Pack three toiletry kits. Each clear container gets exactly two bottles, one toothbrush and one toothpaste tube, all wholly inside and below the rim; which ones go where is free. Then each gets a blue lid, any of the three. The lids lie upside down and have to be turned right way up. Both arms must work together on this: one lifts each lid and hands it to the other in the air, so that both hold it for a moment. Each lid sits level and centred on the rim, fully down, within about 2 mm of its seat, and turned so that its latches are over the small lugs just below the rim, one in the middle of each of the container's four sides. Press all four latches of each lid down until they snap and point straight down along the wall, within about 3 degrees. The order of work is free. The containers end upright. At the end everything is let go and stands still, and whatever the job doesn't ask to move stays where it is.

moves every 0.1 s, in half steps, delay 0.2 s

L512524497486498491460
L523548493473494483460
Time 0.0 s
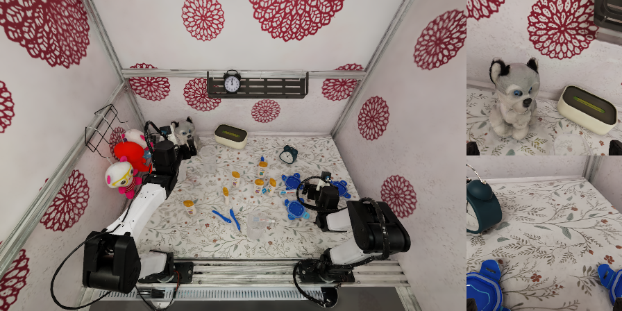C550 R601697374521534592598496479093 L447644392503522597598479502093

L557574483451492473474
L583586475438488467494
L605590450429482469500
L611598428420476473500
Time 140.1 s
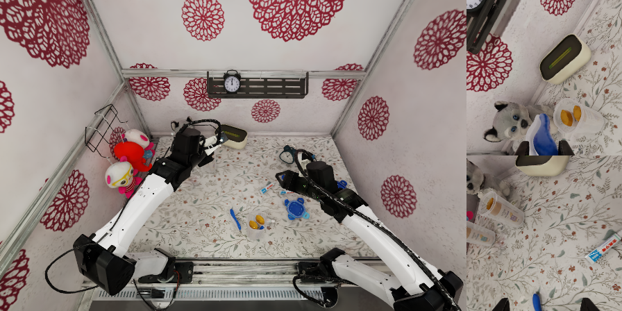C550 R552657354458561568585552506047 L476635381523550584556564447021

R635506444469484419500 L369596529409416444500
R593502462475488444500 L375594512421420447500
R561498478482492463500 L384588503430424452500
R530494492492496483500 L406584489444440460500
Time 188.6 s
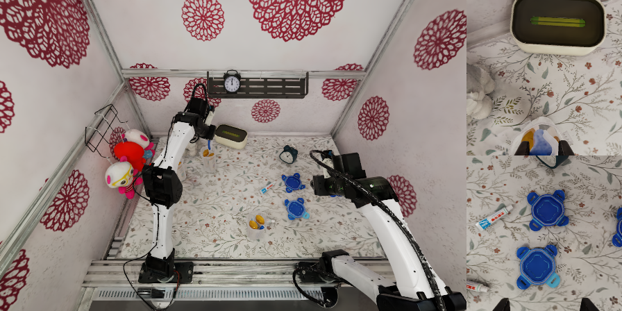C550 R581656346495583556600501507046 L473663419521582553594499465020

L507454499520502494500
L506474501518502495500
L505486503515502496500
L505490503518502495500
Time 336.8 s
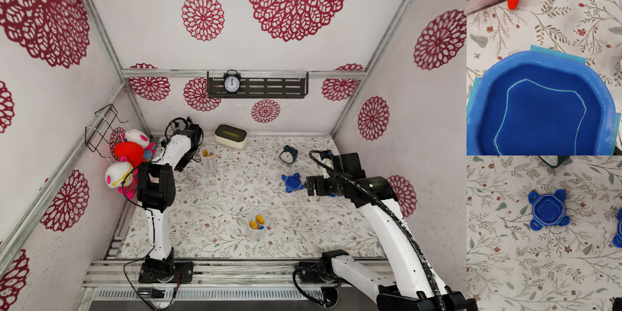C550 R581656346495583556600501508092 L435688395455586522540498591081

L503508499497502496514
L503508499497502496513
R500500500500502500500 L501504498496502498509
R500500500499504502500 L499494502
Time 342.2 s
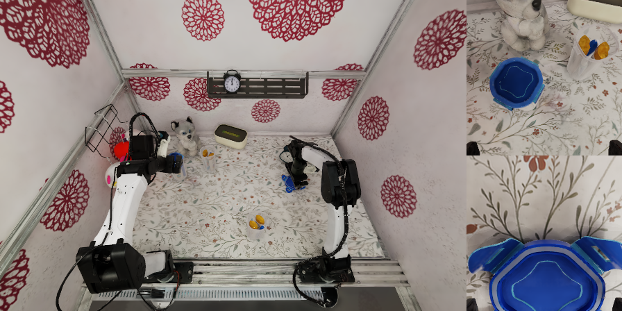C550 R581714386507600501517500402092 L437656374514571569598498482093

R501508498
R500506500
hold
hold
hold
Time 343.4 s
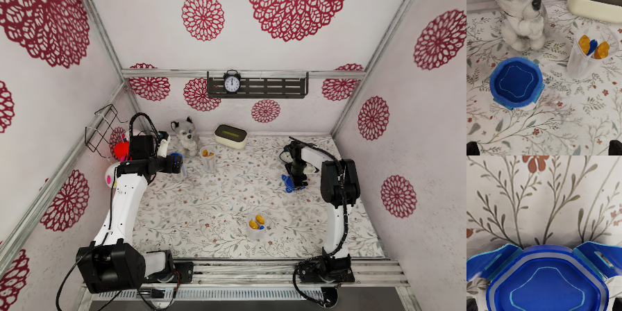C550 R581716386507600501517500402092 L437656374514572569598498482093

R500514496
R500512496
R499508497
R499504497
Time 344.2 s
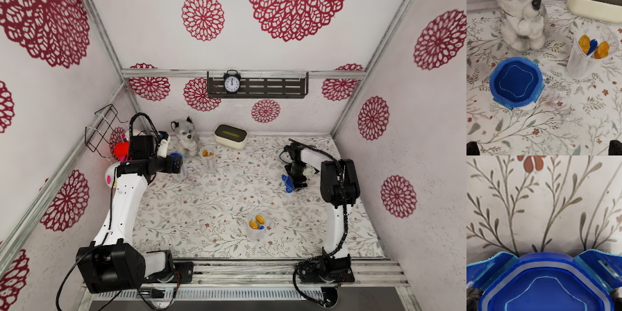C550 R581718386507600502517500402092 L437656374514572568598498482093

R499502497497500501491
R499500497497500501492
R499500497497500501493
R499500497497500501493
R501500498
R501500498
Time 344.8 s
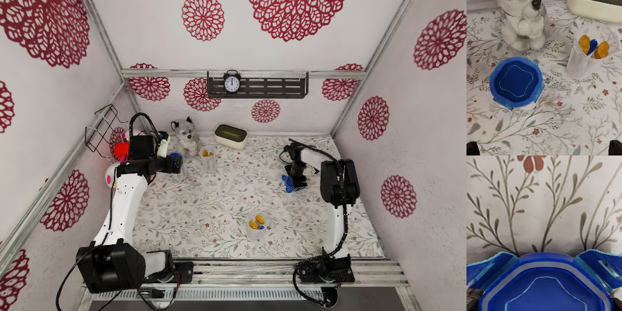C550 R581718386507600502517500402085 L437656374514572568598498482093

R498502499
R498500499
R498500499
hold
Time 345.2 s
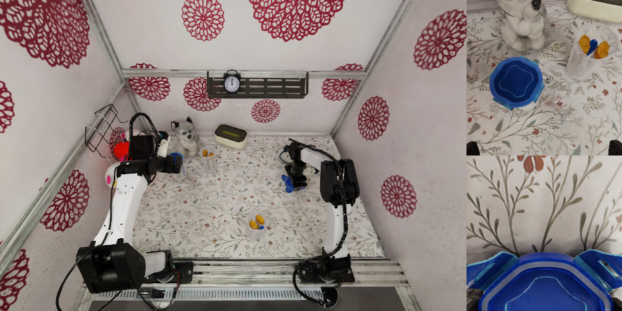C550 R581718386508600501517500402085 L437656374514572568598498482093

hold
R499492493497500501490
R501484485494500499490
R500462487
R499440493498498499490
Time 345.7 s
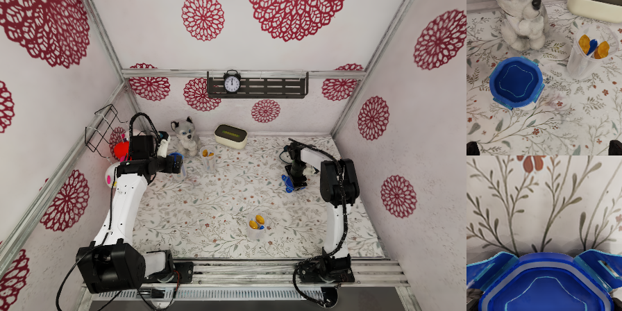C550 R581718385508600500517499402085 L437656374514572568598498482093

R489414510513490501490
R477398520527480504490
R450376527550462506490 L502500501
R423362532569444508490 L504500500499502497500
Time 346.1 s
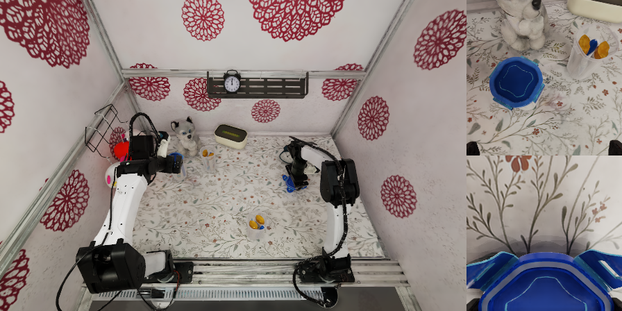C550 R581713384508600497518495402085 L437656374514572568598498482093

R393356525587426508490 L525502498495504487500
R375354527600414507490 L546502495492508474500
R363346519612410506490 L591504490483516452500
R356330519620408508490 L625508484475522435500
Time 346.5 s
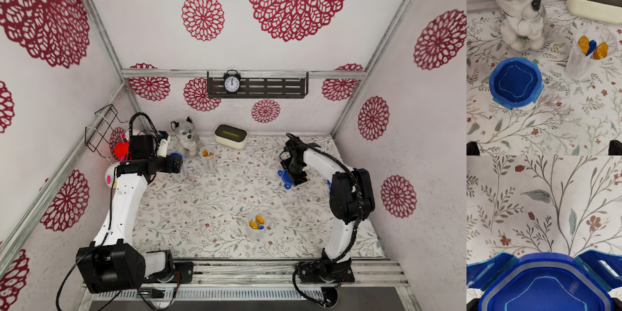C550 R570698382502597523543520412085 L437655374515571568598496482093

R357314504626412509490 L664504471459530419500
R359298489630416510490 L681502457446534408500
R373290460634424512490 L687490440433534407500
R386282437635430515490 L685480426424534407500
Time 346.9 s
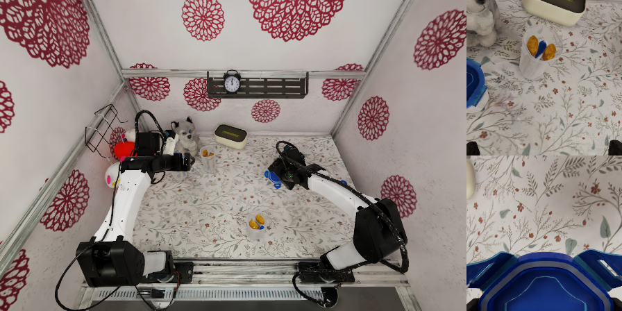C550 R550682376479577560573553457085 L454654373541569559591468474093

R408284415633438518490 L675466410412536410500
R423284400633444523490 L664454400403538415500
R443304391626454524490 L647444394397538423500
R455320384618460527490 L636438389392540429500
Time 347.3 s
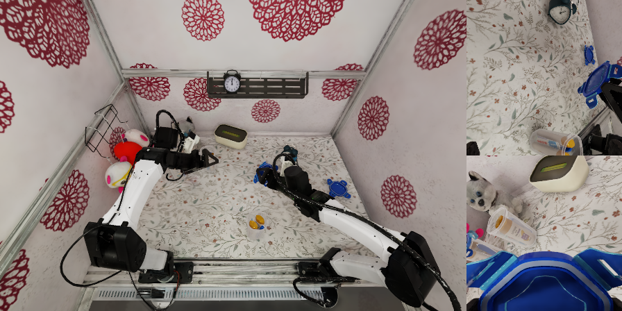C550 R535665365453545576577563511085 L478651366573560532568430476093

R468352394599468524490 L609442401400538444500
R476376405584474524490 L588448416410536456500
R486408431560482519490 L558464443434528471500
R491436449541486517490 L540482461455520483500
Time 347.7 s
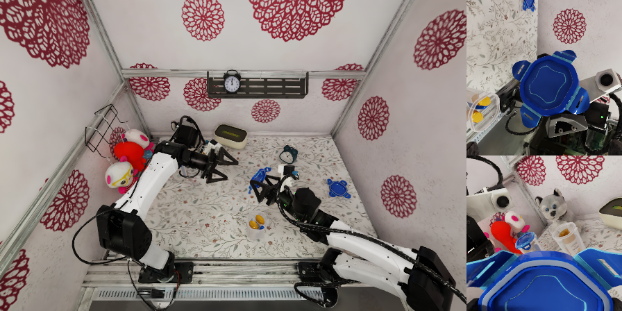C550 R525651348432507573565551556085 L499643352592538494538407502093

R500442467530492516490 L522492477469512490500
R505444476524496516490 L514500484479508492500
R508444479521496516490 L510502489483506494500
R509446482519498516490 L508506493485506495500
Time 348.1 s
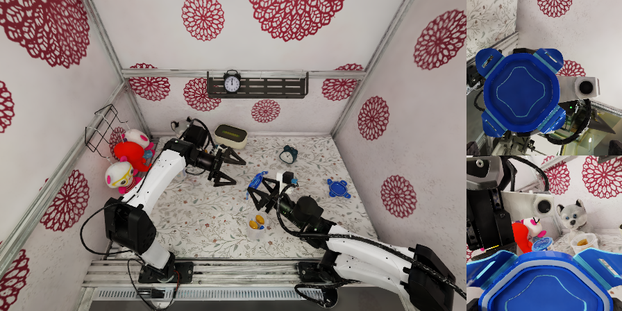C550 R522648341426495567559541569085 L507638346594525477529406519093

R510448483519498516490 L508506493486506496500
R509448485518498517490 L508506493488506497500
R509452486517498517490 L505508494488506497500
R508458488514498513490 L503506495492504498500
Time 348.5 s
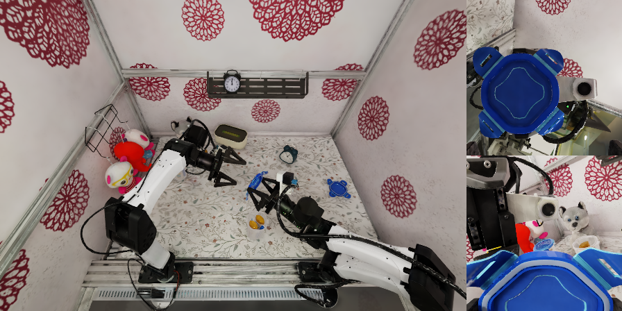C550 R522647341425493566559540570085 L507638345594523476529407522093

R504470491509498509490
R503484495505498504490
hold
R497504501
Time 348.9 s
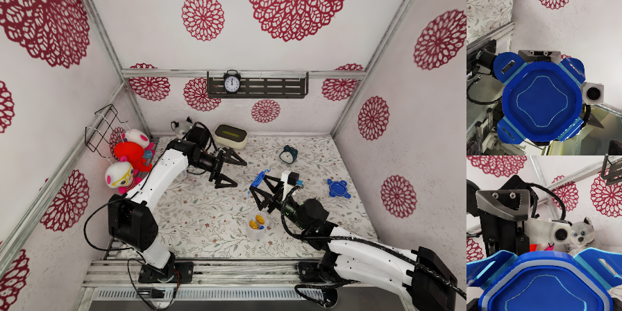C550 R523641339426484565556538573085 L508639344594521473528408526093

R499506502
R499506502
R499506502
R498506504
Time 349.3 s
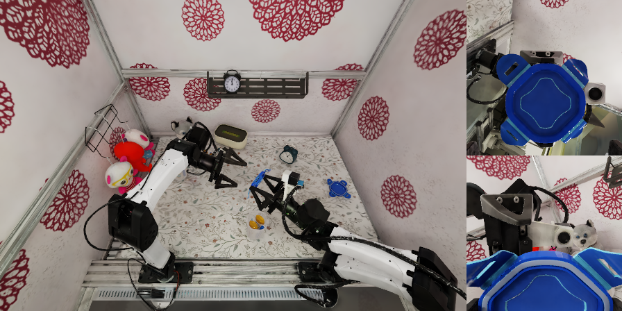C550 R523640339425483564555538574085 L508639344594521473528407526093

R499506502
R499506502
R499506502
R499506502
R499506502
R499504502
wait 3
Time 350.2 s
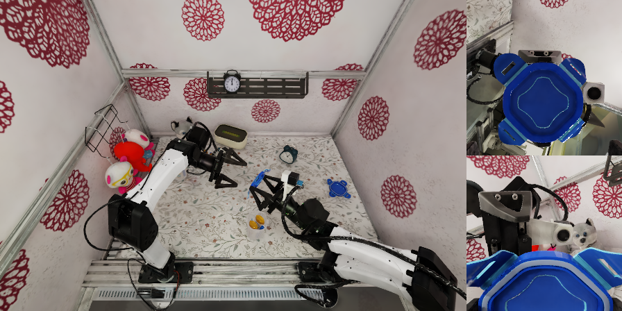C550 R522641339425484564555538574085 L508639344594521473528407525093

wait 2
L506500505503498499500
L513500510
L524502511504496500500
L529508509504494500500
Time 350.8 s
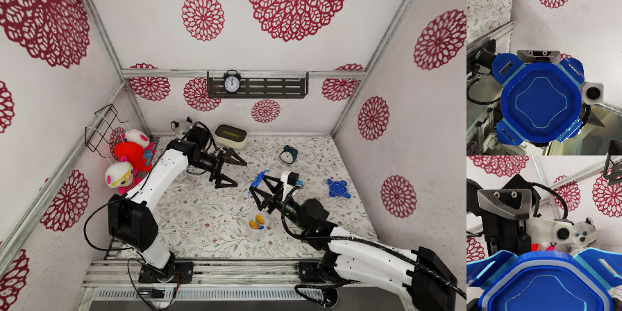C550 R522641339425484564555538574085 L508638344594521473528407525093

L536512504504494502500
L538510500504494500500
L537502496507494499500
L535500492507494499500
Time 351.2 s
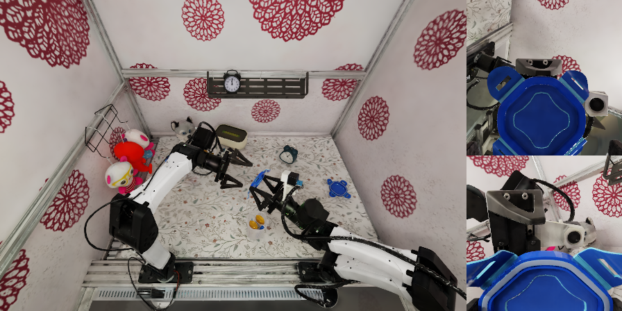C550 R522641339425484564555538574085 L513641345594521472528407525093

L528500491505494498500
L524500491504494500500
L518500491504494500500
L513498491504496500500
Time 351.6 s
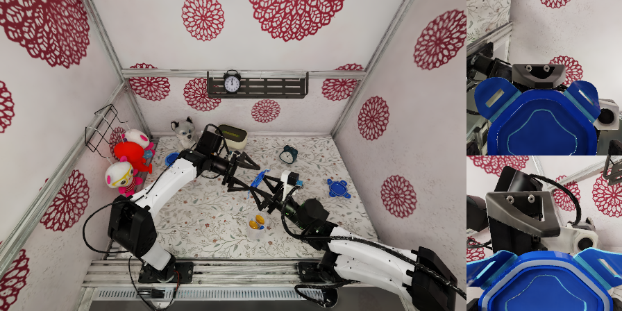C550 R522641339425484564555538574085 L519642342594521472528407525093

L509498491504496500500
L503498493
L500500496504496500500
L496498498504496500500
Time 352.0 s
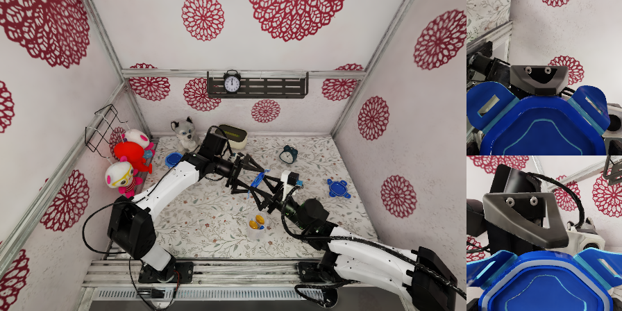C550 R522641339425484564555538574085 L522643341593521471529408525093

L496496498505496498500
L496496498505496498500
L496496498505496498500
L496496500
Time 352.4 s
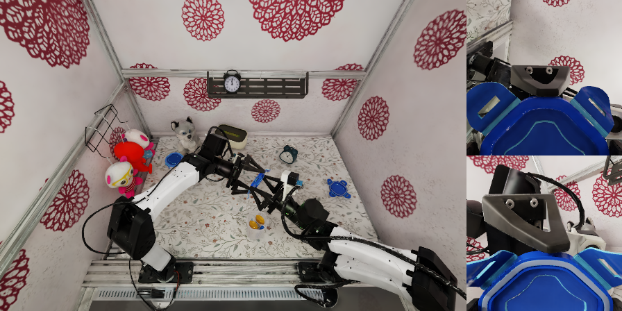C550 R522641339425484564555538574085 L522643340593521472529408525093

L497496501
hold
hold
hold
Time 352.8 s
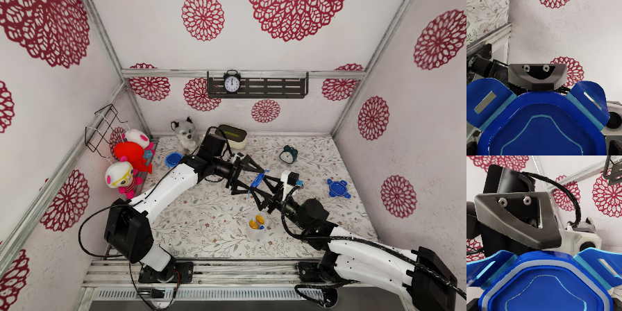C550 R522641339425484564555538574085 L522642340594521473528407523093

hold
L500500500499500502485
L500500500500500500485
L500500500500500500492
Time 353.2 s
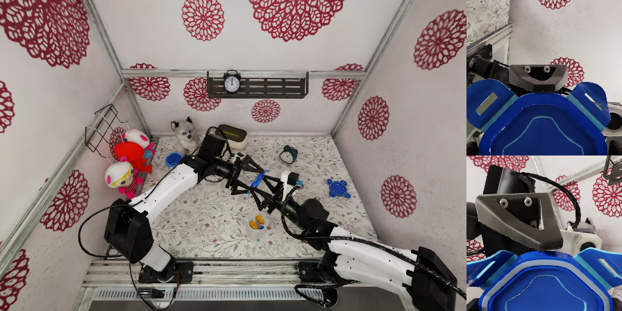C550 R522641339425484564555538574085 L522643340594521474528407524093

L500500500500500500493
L500500500500500500493
L500500500500500500493
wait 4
R500500500500500500514
R500500500500500500508
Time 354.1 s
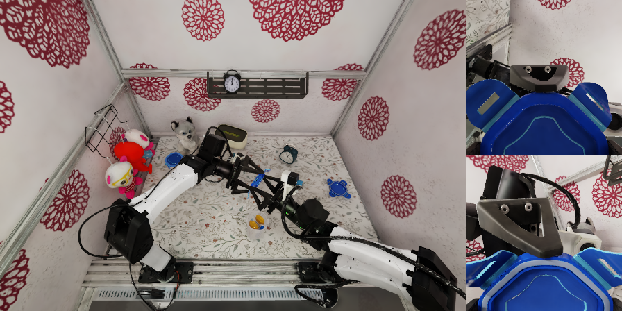C550 R523641339425484565556538574085 L522643340594521474528407524085

R500502500500500500507
R499506502
R506514496497500496500 L500502500
R512520493494500493500 L499504502502500501490
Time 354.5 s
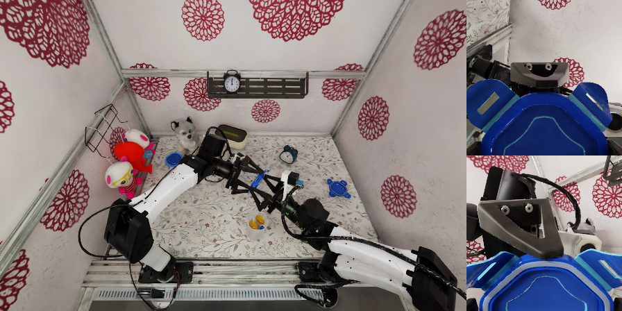C550 R522641339425484565556538574092 L522643340594521474528407524085

R529534485491504487500 L496516518514494507490
R542550480487506481500 L492528532528490511504
R554576499479512464500 L480552561552486525500
R559602521471520449500 L466568590572482534490
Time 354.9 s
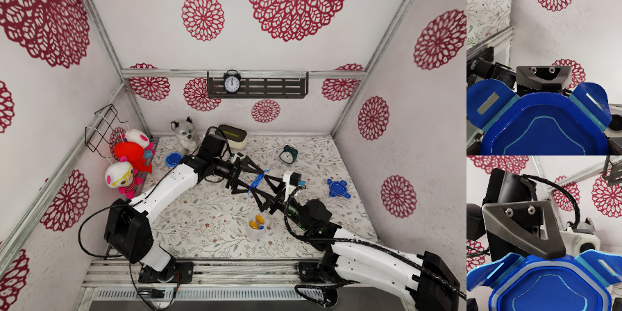C550 R525640337425484565556538574092 L522644341594523475529407521085

R569618555462530431500 L441584620591486551490
R581610571454536423500 L420602637601490567504
R600596569447538420500 L398602638597502581500
R614596554440536421500 L379596631591510589490
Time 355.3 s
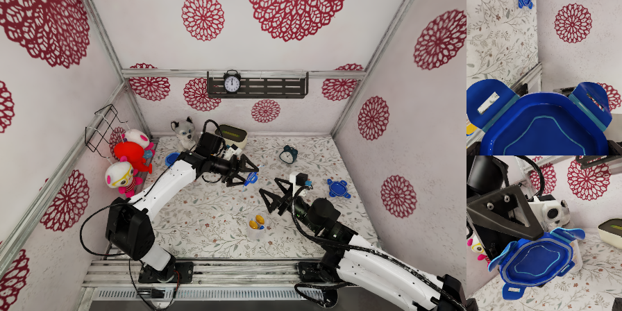C550 R534646341432504573570534563092 L517651353590542495542410492085

R630596524434534425500 L365578622578518592490
R642594498427532430500 L354568613569522594504
R645580469423530437500 L350558604551522590500
R646566447422528446500 L348552597539520587490
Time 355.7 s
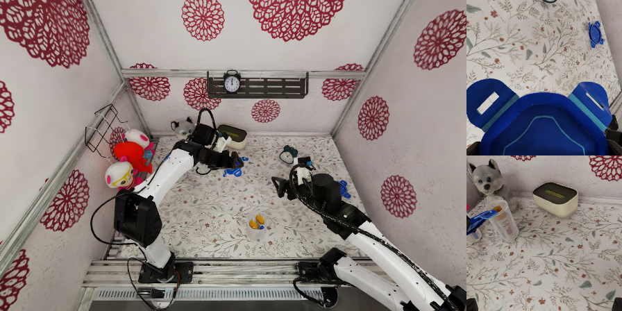C550 R551652353459542581591519537092 L500661373568570521571443458085

R628546434429524458500 L357550588522516575490
R615534430436522468500 L366550578512512563504
R580524443453514478500 L388550564502506547500
R555514457467510487500 L408550554497502534490
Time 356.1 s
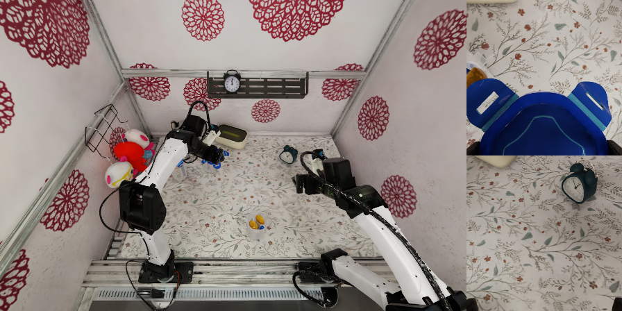C550 R570655352484570570598507516092 L481665388543583534582480446085

R526514473479504492500 L436544538494500522490
R513510486488502497500 L455538530493498514504
R507510490493500497500 L471528520494498508500
R506510492 L480522515493498506490
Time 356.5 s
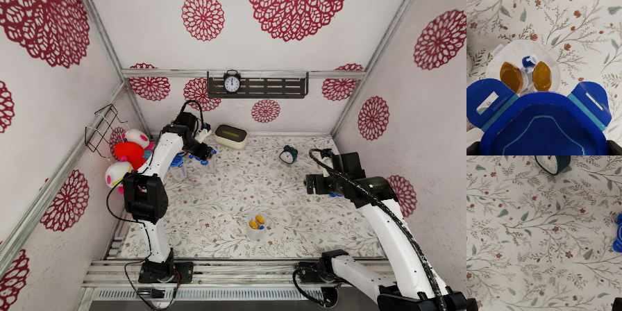C550 R580654348495581559600501507092 L466671397527589536584496446085

R506508492 L486518511494500504490
R505508494 L489516508494500504504
R503508493 L491516505494500504500
R503508493 L492516503494500504490
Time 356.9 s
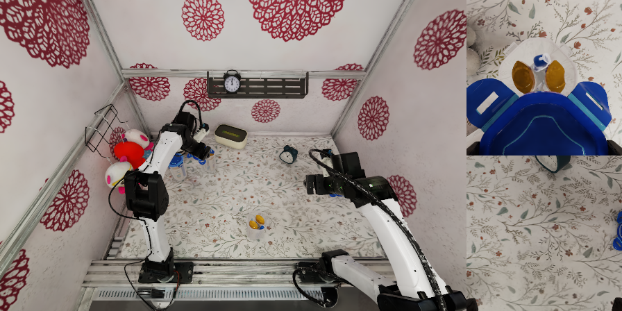C550 R580655347495582558600501507092 L463673400525590536585498447085

R503508493 L492516503495500502490
R504506495 L494516504495500502504
R504504497 L494516504
R503504499 L496510503496500503490
